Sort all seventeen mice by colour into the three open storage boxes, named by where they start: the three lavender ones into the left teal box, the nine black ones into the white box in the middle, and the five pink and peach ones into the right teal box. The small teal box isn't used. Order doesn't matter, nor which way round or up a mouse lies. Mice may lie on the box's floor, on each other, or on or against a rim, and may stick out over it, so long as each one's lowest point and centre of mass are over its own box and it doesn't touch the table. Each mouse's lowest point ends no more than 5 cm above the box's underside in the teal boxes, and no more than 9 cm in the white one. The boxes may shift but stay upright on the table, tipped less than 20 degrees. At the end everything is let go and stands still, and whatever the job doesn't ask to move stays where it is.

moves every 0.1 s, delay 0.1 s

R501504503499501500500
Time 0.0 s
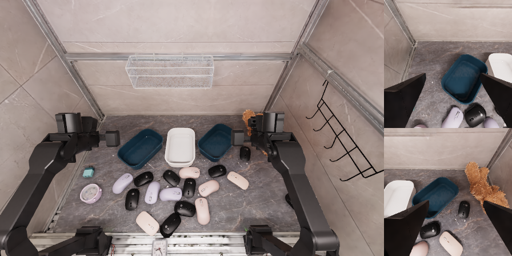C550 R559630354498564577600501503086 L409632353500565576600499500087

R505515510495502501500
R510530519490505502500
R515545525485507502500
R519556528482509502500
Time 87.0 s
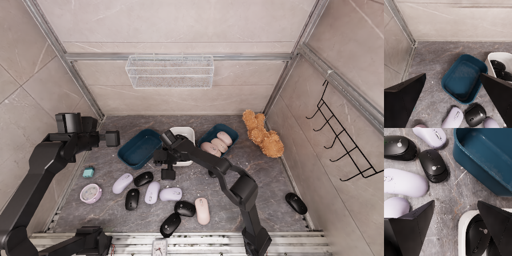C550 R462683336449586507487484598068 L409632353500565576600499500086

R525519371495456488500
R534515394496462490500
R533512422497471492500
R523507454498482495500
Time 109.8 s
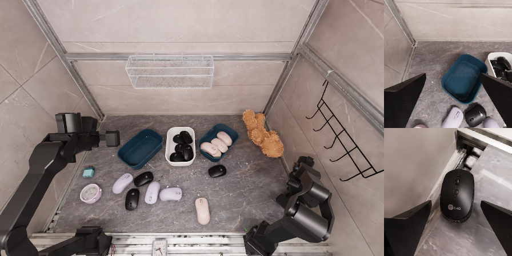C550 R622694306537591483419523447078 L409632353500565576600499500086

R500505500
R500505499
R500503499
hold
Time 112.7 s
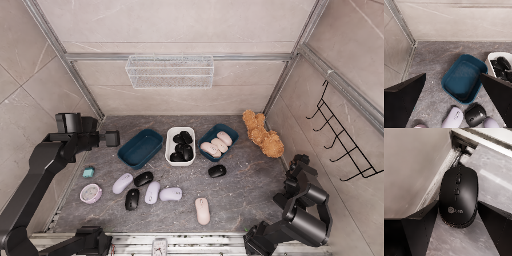C550 R617691306537591482419522447056 L409632353500565576600499500086

R493490501
R496494501
R500497500
R500499501
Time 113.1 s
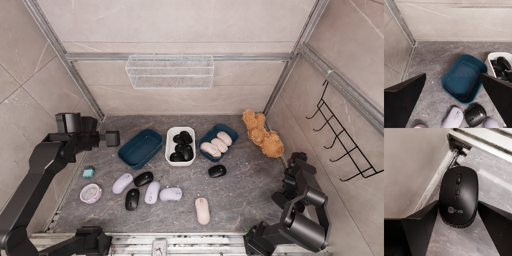C550 R614688306537591482419522447056 L409632353500565576600499500086

hold
hold
hold
hold
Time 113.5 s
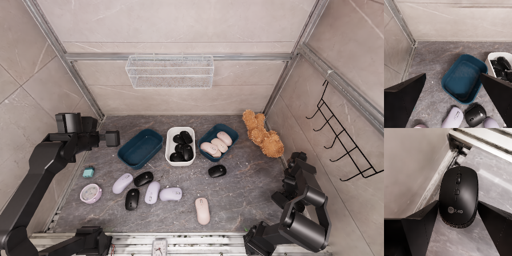C550 R614688306537591482419523447056 L409632353500565576600499500086

R500499503500497501490
R497498514500492501490
R493495529500485501490
R486494544499477502490
R478492556499470503490
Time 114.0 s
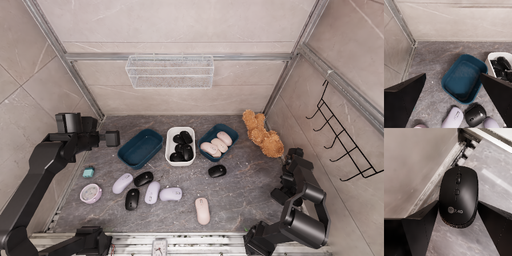C550 R613687314538592488427522436056 L409632353500565576600499500086

R467490566499463503490
R454489573499458503490
R441489575498454502490
R426489573498450502490
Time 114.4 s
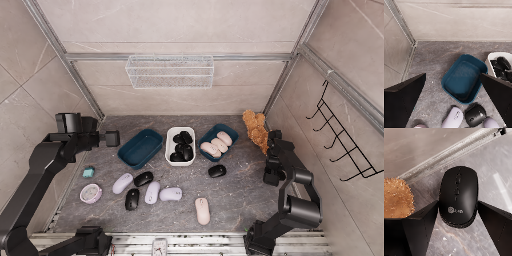C550 R598683340536593505468518407056 L409632353500565576600499500086

R411490568498448501490
R398490559499447501490
R389490547500446500490
R382491533500447499490
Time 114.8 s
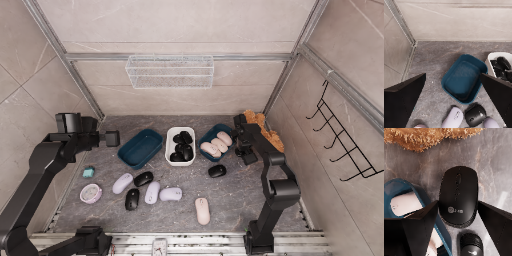C550 R561680366522594525538515409056 L409632353500565576600499500086

R379493519501448499490
R382494505501451499490
R388496492501454499490
R400496484503459499490
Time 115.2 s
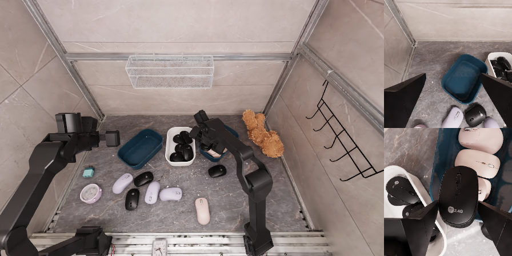C550 R514677372501594534588515455055 L409632353500565576600499500086

R414497479503465499490
R432498478502472499490
R451499481501479499490
R471500488501488500490
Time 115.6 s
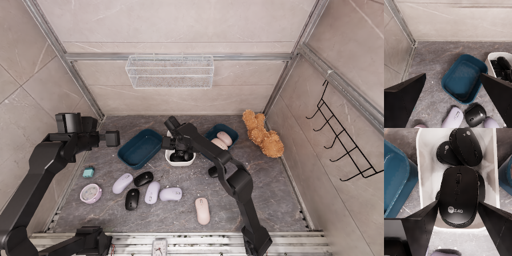C550 R482677363486593533599515499055 L409632353500565576600499500086

R489500496501495500490
hold
hold
hold
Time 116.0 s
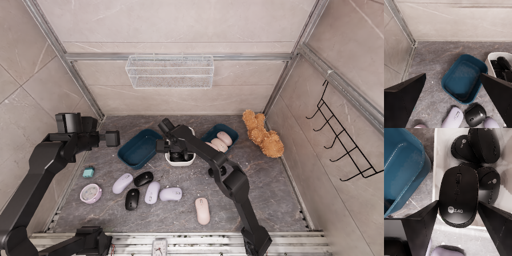C550 R477677361484593533599515507055 L409632353500565576600499500086

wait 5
R500512500498500499490
R500534500495500496490
R499540499494500495490
R500524499496500497490
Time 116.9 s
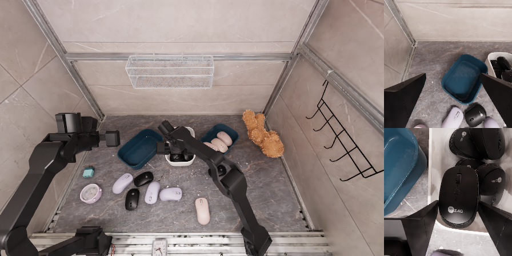C550 R478684361487595530599512506055 L409632353500565576600499500086

R500506499
hold
hold
hold
R500499500500500500514
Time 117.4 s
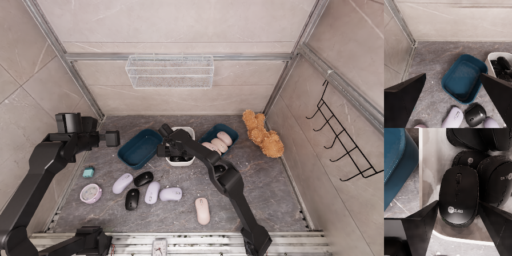C550 R478688361489595527599510506055 L409632353500565576600499500086

R500499500500500500514
R499493500502500502510
R500488500505500504500
R500485501506500505500
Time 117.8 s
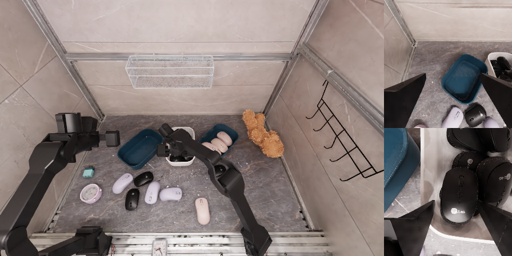C550 R478686361487595529599512506067 L409632353500565576600499500086

R501487500505500504500
R500486500505500505500
R500485500506500505500
R500493500503500503500
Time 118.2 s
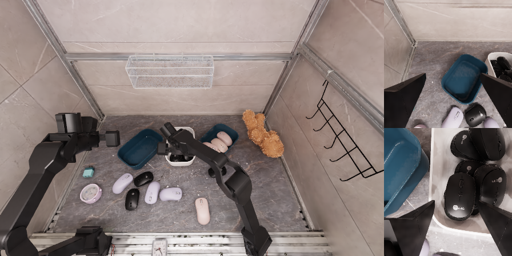C550 R477680361480591536598518507067 L409632353500565576600499500086

R500498500
hold
hold
hold
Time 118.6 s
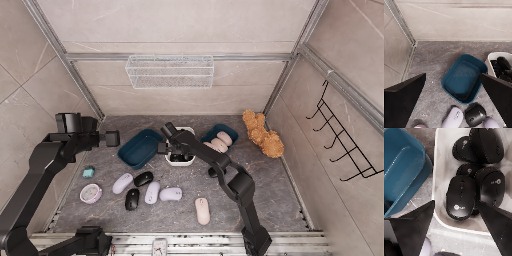C550 R477679361479590538598520508067 L409632353500565576600499500086

R501500497
R501499487500500499500
R502499471499500498500
R503499457498499497500
R508501447498499496500
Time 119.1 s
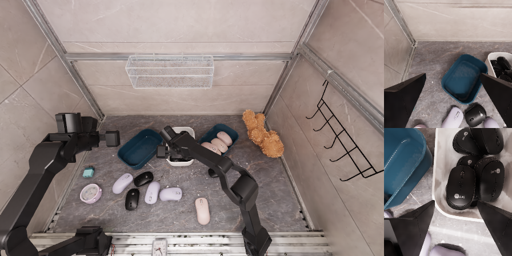C550 R478679354480591537598518509067 L409632353500565576600499500086

R514503439499498495500
R520505434499498495500
R527508433499498494500
R532510436500498494500
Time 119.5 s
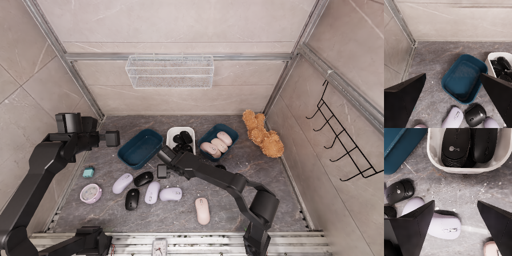C550 R484679329485592535599512511067 L409632353500565576600499500086

R537514440500498494500
R541516447501498495500
R540518454501498496500
R538518463502498496500
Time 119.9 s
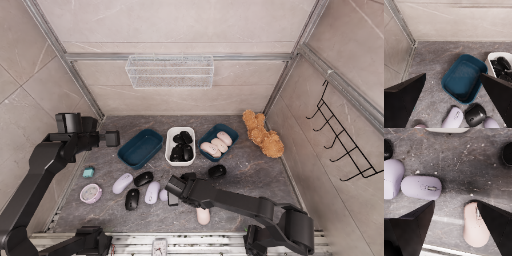C550 R499684307490593536599505515067 L409632353500565576600499500086

R533516472502499497500
R525513480501499497500
R515508489
R506503496
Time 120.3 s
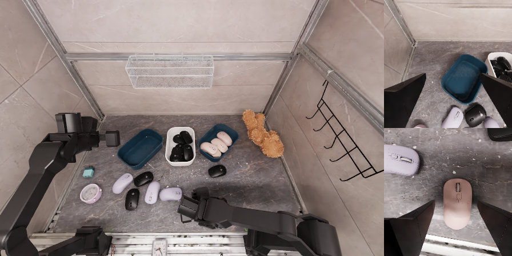C550 R511689297493592538599501516067 L409632353500565576600499500086

R502501499
hold
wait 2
R500507500
R500520501500501500500
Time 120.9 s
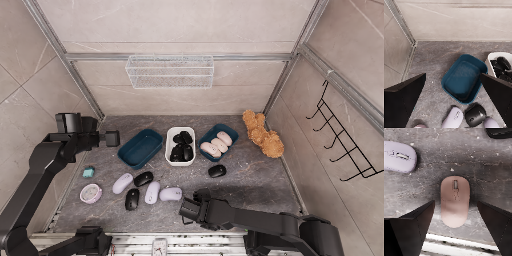C550 R512690296493592538599500517067 L409632353500565576600499500086

R501523501
R501514500
R500503500
hold
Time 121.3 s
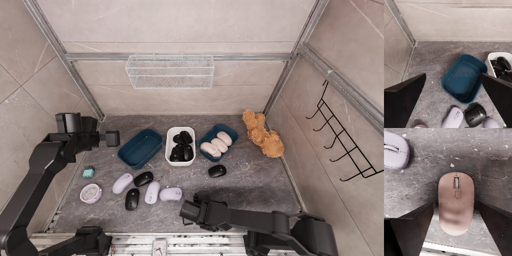C550 R512696296493592538599500516067 L409632353500565576600499500086

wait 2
R499501501
R499503500
R500503500
R501502500
hold
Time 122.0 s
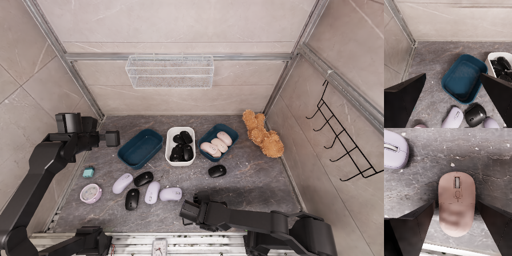C550 R512697296493592538599500516067 L409632353500565576600499500086

hold
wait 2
R500501500501501500475
R500500500500501500475
R501500500500500500487
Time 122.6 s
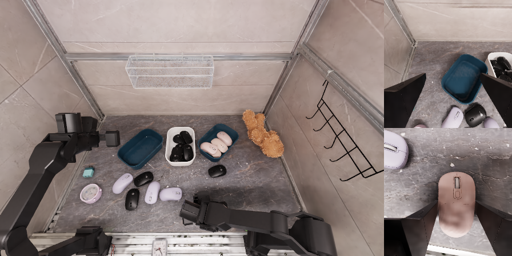C550 R512697296494592539599500515054 L409632353500565576600499500086

R500500500500500500491
R500494499500500500491
R499487500500500500491
R499484500
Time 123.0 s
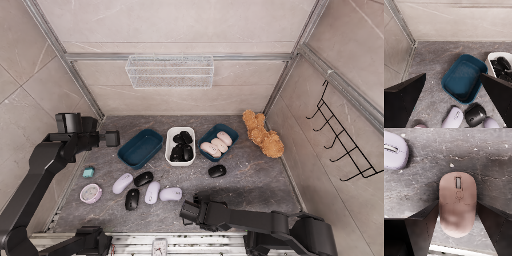C550 R512696296494592538599500515052 L409632353500565576600499500086

R500490500
R501496500
hold
hold
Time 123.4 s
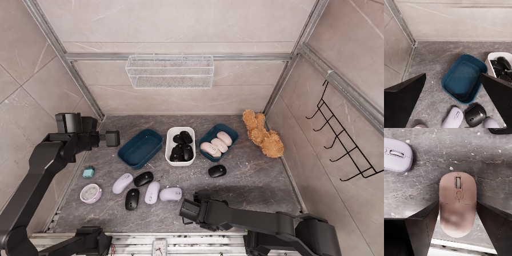C550 R512693296494592538599500515052 L409632353500565576600499500086

hold
R498499502
R494495509499499500490
R489490519
R484486531498498500490
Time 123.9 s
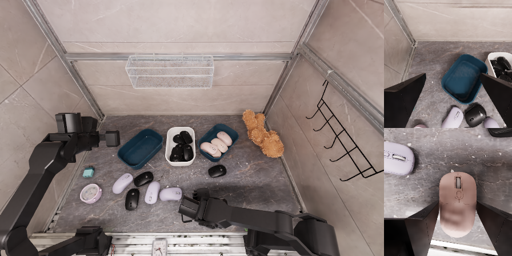C550 R511691298494592538599500515052 L409632353500565576600499500086

R482483543498498500490
R484480554498497501490
R488478565499497501490
R495477575500497502490
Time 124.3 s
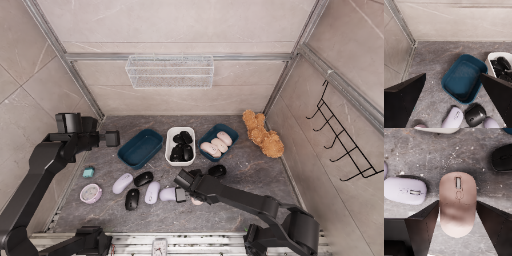C550 R504685316492594534598501518052 L409632353500565576600499500086

R505477583502496502490
R517479587503496502490
R529481589505496501490
R539483586505496500490
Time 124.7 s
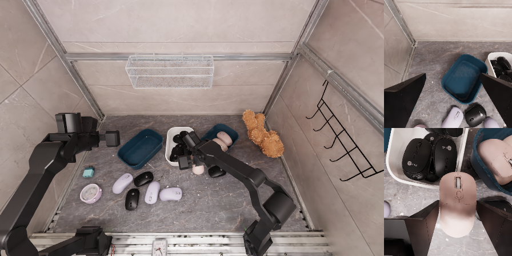C550 R507676349488593536597504523052 L409632353500565576600499500086

R547484579506496500490
R552486569507496499490
R552489558507497499490
R547492545505498498490
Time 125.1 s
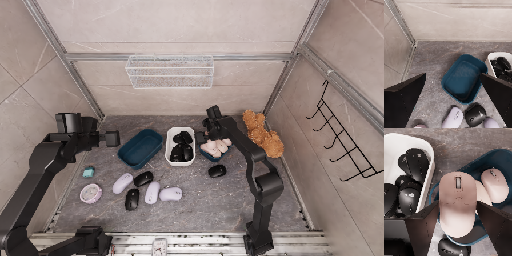C550 R526671380486590542596501528052 L409632353500565576600499500086

R537494532504498499490
R522497518503498499490
R508499507
hold
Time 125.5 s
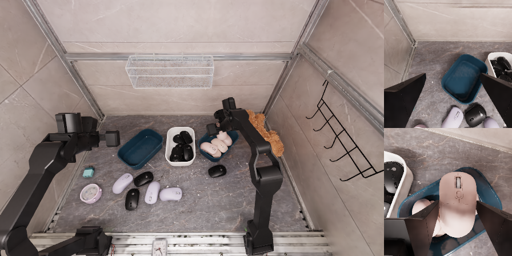C550 R539670391487588546595499530052 L409632353500565576600499500086

hold
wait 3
R500519502497500500490
R499555502493500499490
R499566500492500499490
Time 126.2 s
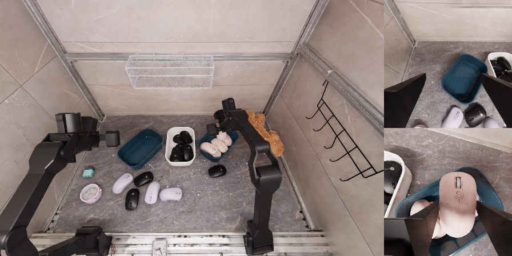C550 R538674392487589544595499531052 L409632353500565576600499500086

R499540498495500499490
R500508500
R499497501
hold
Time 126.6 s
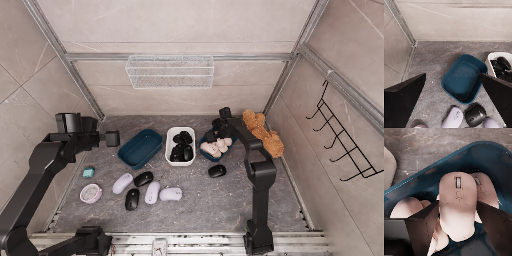C550 R538688391487591539595500531052 L409632353500565576600499500086

hold
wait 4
R500499500500500500515
R500499500500500500515
R500493500500500500511
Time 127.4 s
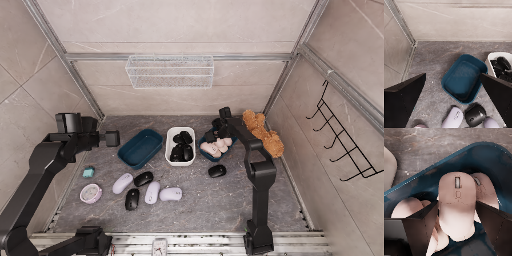C550 R538688391487591539595500531070 L409632353500565576600499500086

R499487500
R500484500
R500490499
R500497499
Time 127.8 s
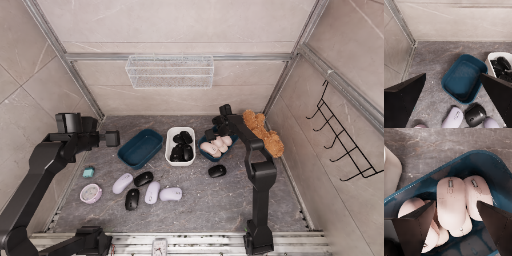C550 R538684391487591539595500531065 L409632353500565576600499500086

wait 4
R503497498
R513487492501502500500
R525476481501503500500
R535467472502505501500
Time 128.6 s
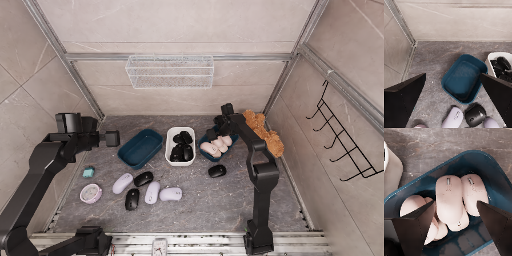C550 R541680389488591540596500529065 L409632353500565576600499500086

R539463463502506501500
R541463454502507501500
R540466449502507500500
R536472447503506500500
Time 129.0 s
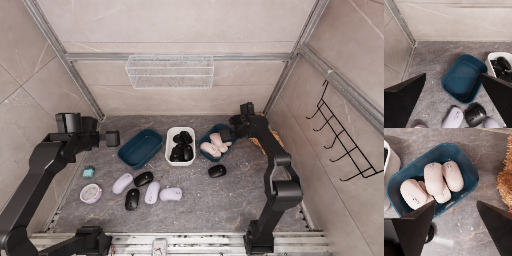C550 R557665374491590543598500520065 L409632353500565576600499500086

R530479448502506500500
R522484454502506500500
R515491464501504500500
R509495478
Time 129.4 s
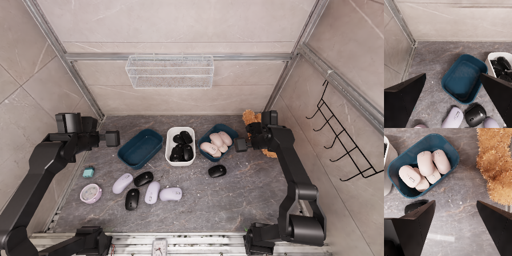C550 R568656355495588547599500512065 L409632353500565576600499500086

R503498491
R500500498
hold
hold
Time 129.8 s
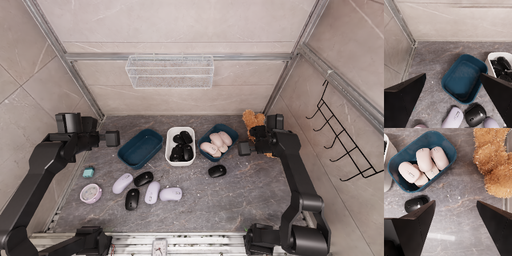C550 R569655351495588547599500511065 L409632353500565576600499500086

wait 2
L504500503500501500500
L516502510498506501500
L533504520497512502500
L553508528496517503500
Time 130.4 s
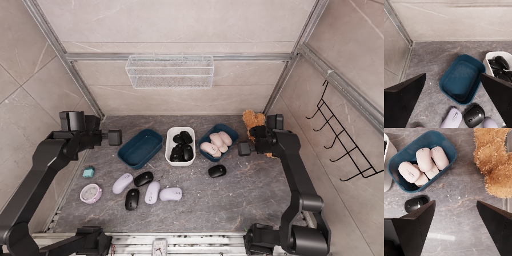C550 R569655351495588547599500511065 L413633356503567575600500496086

L571513532495521504500
L588519531494525506500
L604526524494529507500
L616534513494530507500
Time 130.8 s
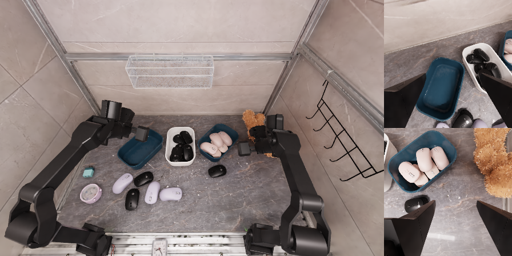C550 R569655351495588547599500511065 L443639368521573565593505465086

L624542499495531508500
L625548483496531508500
L621551468496530508500
L610552457497528508500
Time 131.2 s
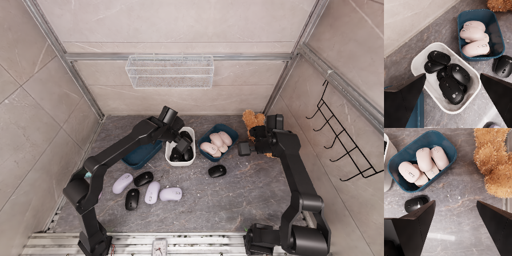C550 R569655351495588547599500511065 L492657365537580547569509428086

L594548451498524507500
L575543451499520506500
L554532460499515504500
L530520476500509503500
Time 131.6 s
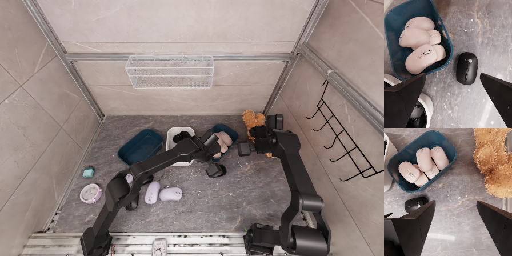C550 R569655351495588547599500511065 L527676346542585531542512410086

L511508491500504501500
L502501498
hold
hold
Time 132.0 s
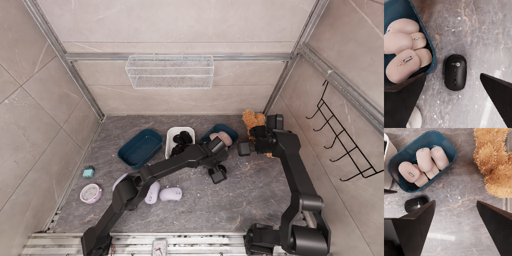C550 R569655351495588547599500511065 L531679342543586529537512408086

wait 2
L501507500500500500483
L501512500500500500483
L500516500500500500495
L500516500500500500506
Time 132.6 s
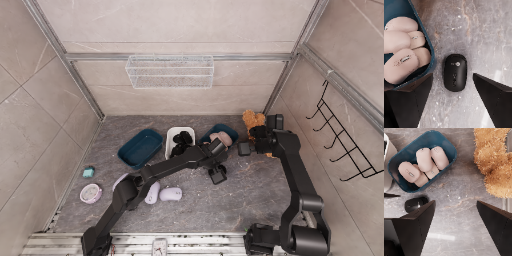C550 R569655351495588547599500511065 L532682342543586529537513408067

L500515500
L500513501
L500512501
L500507500
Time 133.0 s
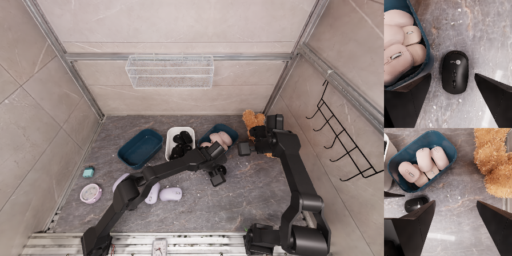C550 R569655351495588547599500511065 L532687342543586529537513408069

L500507500
L500508500
L500509500
L500509500
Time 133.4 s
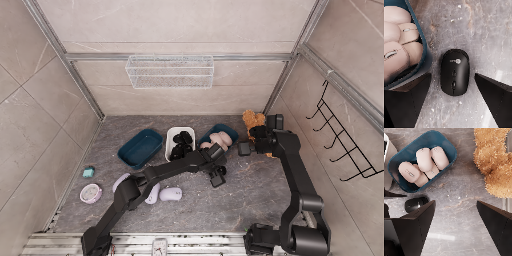C550 R569655351495588547599500511065 L532690342543586529537513408069

L500507500
L499508500
L500506500
L500506501
